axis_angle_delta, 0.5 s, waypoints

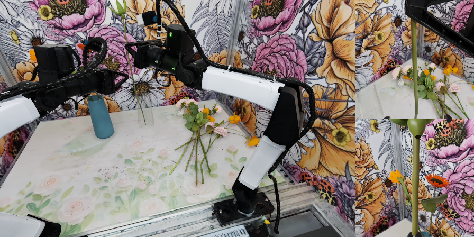R 344 5 485, 70 70 15, 71 -70 -5, 2. L 312 48 405, 63 -77 -15, -77 -64 5, 45. Camera -284 7 633, 80 -20 -57, -25 -97 0

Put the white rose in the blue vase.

right position: 0.0 0.0 -0.1; rotation: -0.65 0.76 0.00 0.2; gripper: 0.0
left position: 3.4 -4.1 -0.3; rotation: -0.73 0.65 0.22 1.2; gripper: 4.5
